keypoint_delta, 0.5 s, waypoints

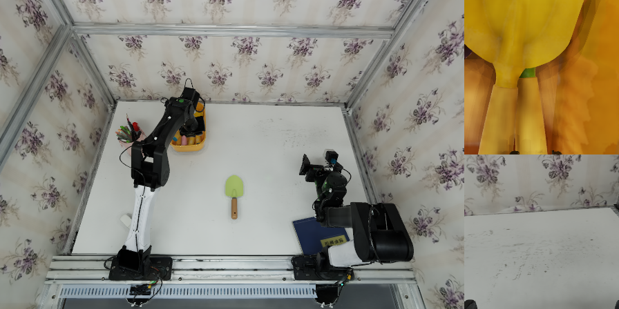R 339 811 465, 4 19 98, 100 5 -5, 89. L -131 887 623, 16 96 22, 97 -19 15, 19. Camera 940, 2 86 51, 100 -2 0

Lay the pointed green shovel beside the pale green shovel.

R500500500 L495506502512497504489502500
